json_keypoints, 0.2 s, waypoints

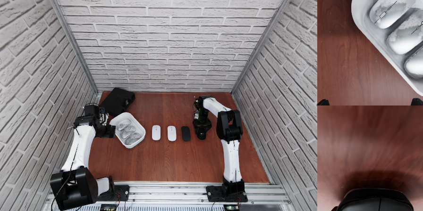R 363 -236 21, -35 -5 -93, 11 -99 1, 61. L 271 351 152, 33 0 -94, 0 -100 0, 87. Camera -118 60 881, 63 -1 -77, 0 -100 1
{"right": {"points": [405.1, -229.9, 132.9, 358.3, -195.2, 20.3, 367.1, -276.1, 21.1]}, "left": {"points": [232.0, 351.6, 265.2, 271.2, 297.8, 152.0, 271.3, 404.6, 151.7]}}

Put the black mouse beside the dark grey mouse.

{"right": {"points": [405.2, -229.9, 132.8, 358.8, -196.9, 20.2, 367.1, -274.1, 21.0]}, "left": {"points": [232.0, 351.5, 265.2, 271.3, 297.7, 152.0, 271.5, 404.6, 151.7]}}
